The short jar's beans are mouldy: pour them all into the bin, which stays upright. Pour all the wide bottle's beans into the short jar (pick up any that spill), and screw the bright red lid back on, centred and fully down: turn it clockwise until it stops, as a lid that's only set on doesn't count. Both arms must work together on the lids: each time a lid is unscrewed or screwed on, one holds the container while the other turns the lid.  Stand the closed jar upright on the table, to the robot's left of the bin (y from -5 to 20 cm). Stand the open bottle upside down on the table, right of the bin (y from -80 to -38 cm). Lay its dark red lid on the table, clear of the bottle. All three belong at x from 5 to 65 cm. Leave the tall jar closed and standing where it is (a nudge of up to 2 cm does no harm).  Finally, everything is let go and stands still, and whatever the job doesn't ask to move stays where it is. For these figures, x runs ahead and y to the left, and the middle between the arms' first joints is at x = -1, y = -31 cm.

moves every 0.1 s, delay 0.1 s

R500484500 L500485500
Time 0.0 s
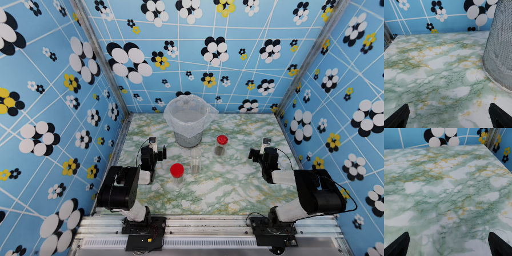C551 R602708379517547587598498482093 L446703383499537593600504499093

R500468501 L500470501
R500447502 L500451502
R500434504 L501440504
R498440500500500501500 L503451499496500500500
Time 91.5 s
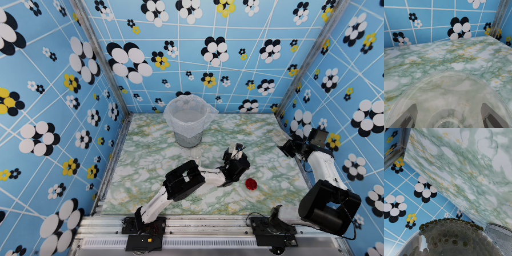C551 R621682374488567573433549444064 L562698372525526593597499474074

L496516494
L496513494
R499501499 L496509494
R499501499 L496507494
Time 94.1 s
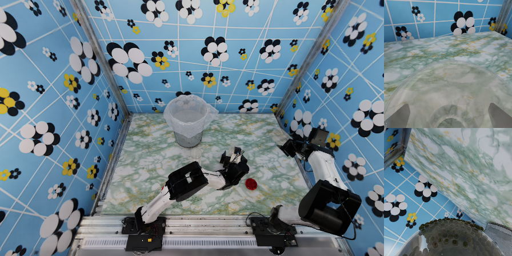C551 R621681374488567573433549444064 L560704370522526594597500477092

L502492501
L500482495
L499472489
L497460482
L494449477
L491446477
L487449478
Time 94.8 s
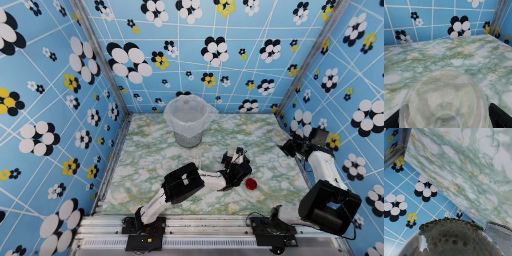C551 R621681374488567573433549444064 L561695365525526593597499475092

L481455482499497500500
L476459485497496499500
L477467490497496499500
L472468493496495498500
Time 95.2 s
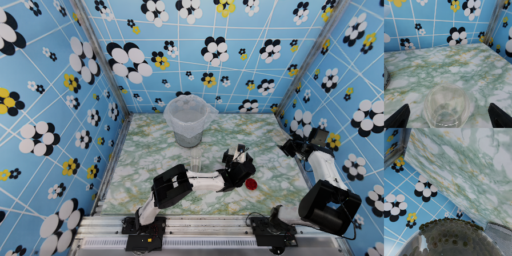C551 R621681374488567573433549444064 L558681360525526593597495475092

L468469494494495497500
L464467493493495496500
L460465493492495494500
L458468493492495494500
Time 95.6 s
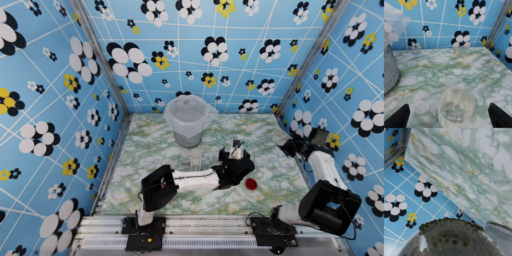C551 R621681374488567573433549444064 L551670357523530593597489479092

L457473493491495495500
L454481494489495495500
L451485494488494495500
L450487492488494495500
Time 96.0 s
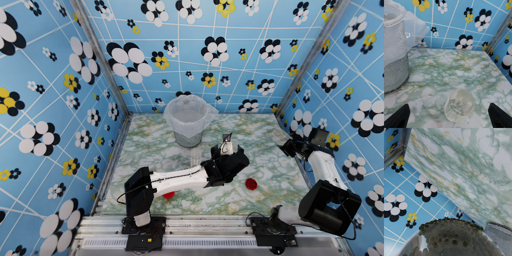C551 R621681374488567573433549444064 L540659355523535591596479484092

L448492490487494495500
L447497488486494495500
L447500488486494495500
L447505487485493495500
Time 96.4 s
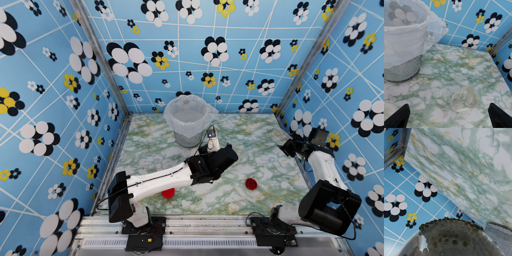C551 R621681374488567573433549444064 L526654352521543588595469492092

L447509486484493495500
L449512485484492495500
L450516484484492495500
L451519482483491495500
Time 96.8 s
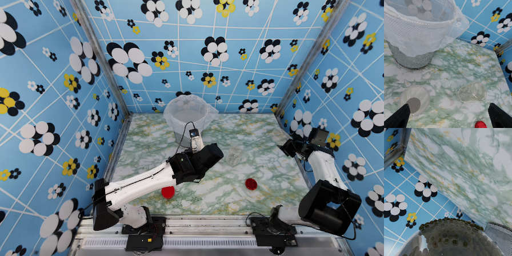C551 R621681374488567573433549444064 L512653348519553583592462504092

L455520483484491496500
R486495504503497498490 L457522482483490495500
R472490508505494496490 L457525482483490495500
R468488509507493495490 L461525483484491496500
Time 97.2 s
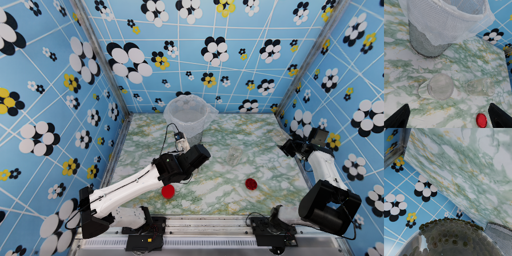C551 R620681375487567573434550443064 L500657344516564576588457518092

R465484507509493494490 L465525483485491497500
R466482506510495493490 L470524483485490497500
R464480507511495493490 L470527483485490497500
R475484505509497495490 L476520487489492498500
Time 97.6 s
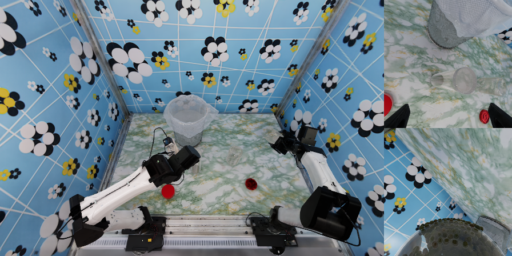C551 R607678377481562576444557439064 L490664340513573567584456533092

R477484505509498496490 L477520486489492498500
R474484505510498495490 L478521486488491498500
R464482505511496495490 L474526485486489498500
R474483503510498496490 L479521488489492499500
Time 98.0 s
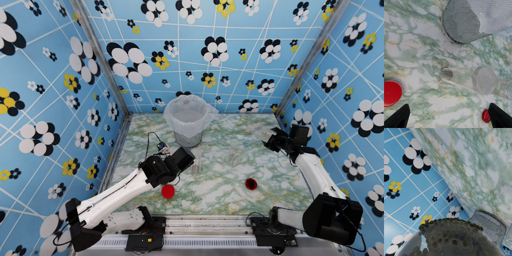C551 R596674379478558578452564440064 L485669337510580560579457544092

R477482504511499496490 L481521487489492499500
R475482504512499496490 L482522487489491499500
R465480504513497496490 L479527485487489499500
R476482503511499498490 L483521488489492500500
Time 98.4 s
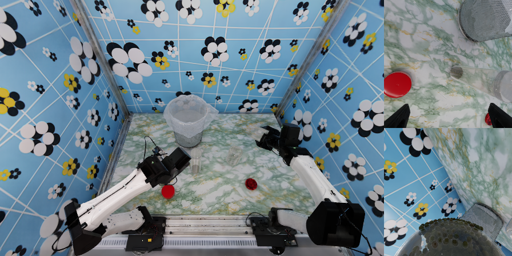C551 R585671380474553581459570441064 L480675334507585552573460555092

R478480503512500498490 L484521488489492499500
R475479502513500498490 L485522487489491499500
R464477501514497498490 L482528486487489499500
R476480500511499499490 L486521488489492500500
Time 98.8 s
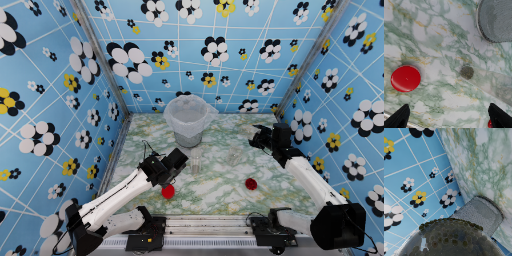C551 R574667381470547583466576445064 L477682332504590543567465565092

R479478501512500499490 L487520488489491499500
R476478500513501500490 L488522487488491499500
R465475498515498500490 L485529486486489500500
R475479498512500501490 L488523488488492501500
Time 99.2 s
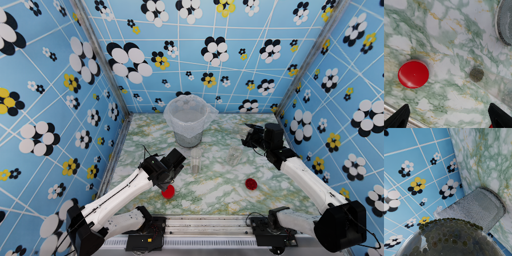C551 R564663380465541585471581449064 L474687330503594535560471574092

R478479499512501502490 L490523488488491500500
R476479498512502502490 L490524488488490500500
R466478496513500502490 L488529486486488500500
R477483498510501503490 L490522489489491500500
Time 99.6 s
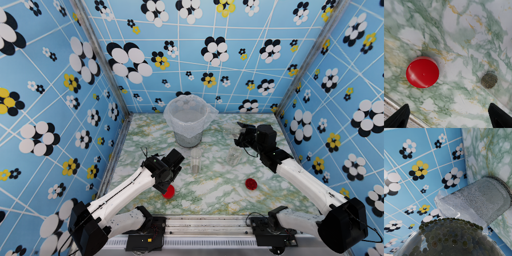C551 R553658379461533586474586455064 L472694327500597524553479582092

R479484499509502503490 L492520489489491499500
R476483499510502504490 L492521488489491499500
R466480495511500505490 L490527486486489499500
R475481497509501505490 L491521487489492500500
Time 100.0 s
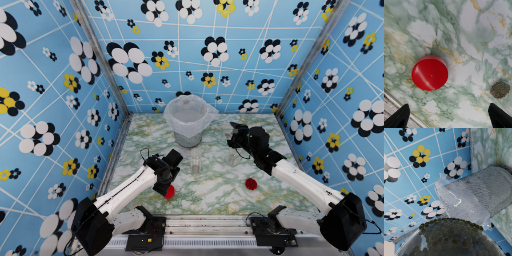C551 R542656377457527586476588460064 L470701326500599515544486589092

R478478497510502506490 L492518487490492500500
R476474497511503508490 L493516487491492499500
R466471493512501509490 L491519486489490500500
R476474496509502508490 L492515487490493500500
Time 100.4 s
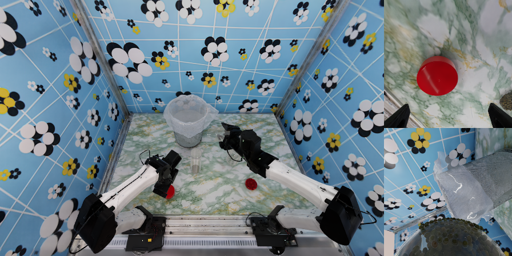C551 R532654374453521586476590464064 L469706324501600507537493593092

R477470496509503510490 L494509490493496500500
R478468495509503511490 L495504492496498501500
R473469492509502512490 L495504492496498501500
R477473493508502511490 L494504491496498502500
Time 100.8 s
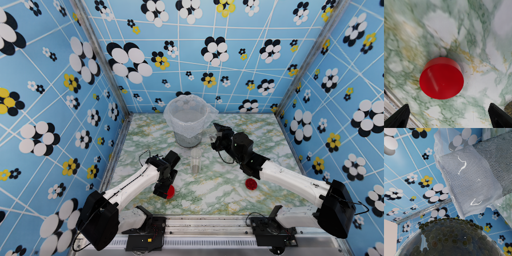C551 R522651371450515585473591469064 L468708323502600503533496594092

R483475495507503510490 L494504491496499502500
R488476496506504510490 L494503492497499502500
R490477496506503510490 L495502494497499502500
R492479496505503509490 L496500495
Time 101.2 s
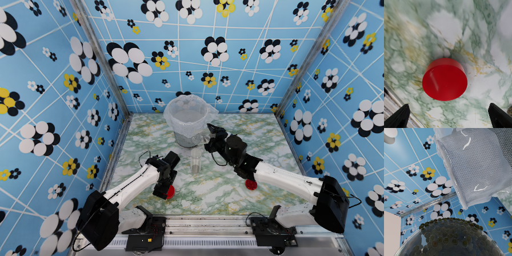C551 R515648369448509585470591472064 L468709322501600501533498595092

R494481497504503509490 L497500497
R494481497504503508490 L499500498
R494482497504502508490
R494482497503502508490
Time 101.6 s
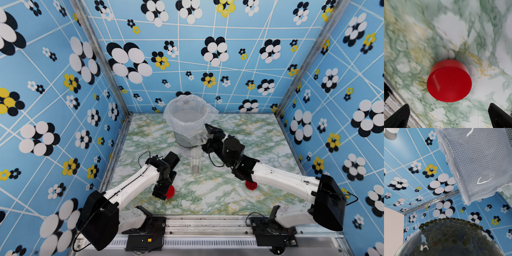C551 R512647367448506585468591474064 L467709321500600500532500595092

R495483497503502508490
R497484498503502507490
R499485499503502506490
R501486500502502506490
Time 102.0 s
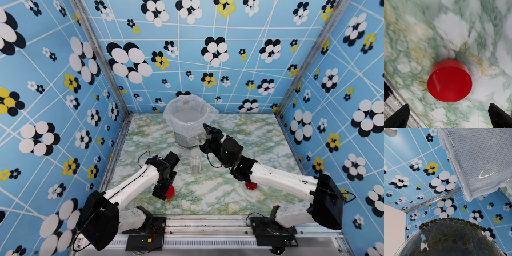C551 R510646366448505585466591475064 L467709321500600500532500595092

R501487500502502506490
R501487500502502506490
R501487500502502506490
R500488500502502505490
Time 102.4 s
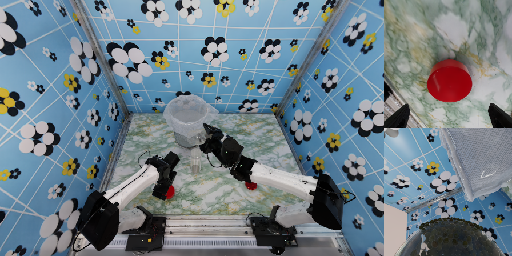C551 R510645367448503586465590475064 L467709321500600500532500595092

R500492500501501503490
R500496500
hold
hold
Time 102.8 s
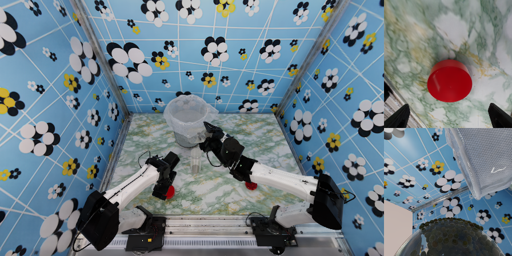C551 R510642367449500586461589477064 L467709321500600500532500595092

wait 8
L500506501
L500512501
L500520501
L500523501
L502517503
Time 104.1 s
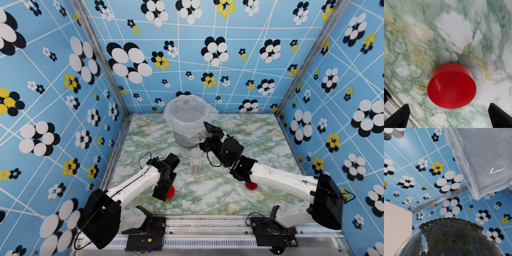C551 R510642367450501586461589477064 L466713320499600498532502595092

L503514505
L503512506503500498500
L501513504
L501511503
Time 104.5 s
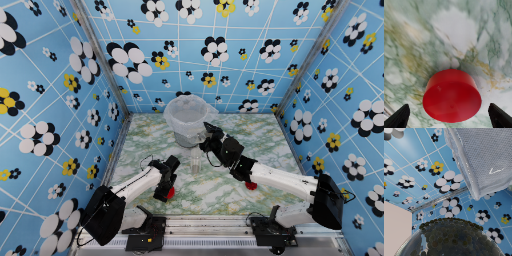C551 R510642367450501586462589477064 L467718320500600499532501595092

L501510503
L501510503
L500511502
L500510502
